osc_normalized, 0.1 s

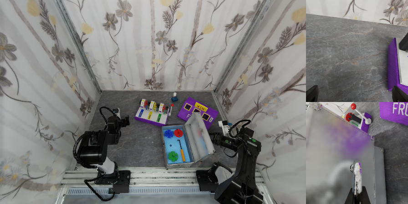R 186 -257 204, 57 68 -46, 6 -60 -80, 10. L 389 301 93, 91 -6 -41, -1 -99 11, 97. Camera -127 73 901, 63 -1 -77, -1 -100 1

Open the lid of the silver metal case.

[0.000, 0.000, 0.000, 0.000, 0.000, 0.000, 0.82, 0.000, 0.000, 0.000, 0.000, 0.000, 0.000, -1.00]
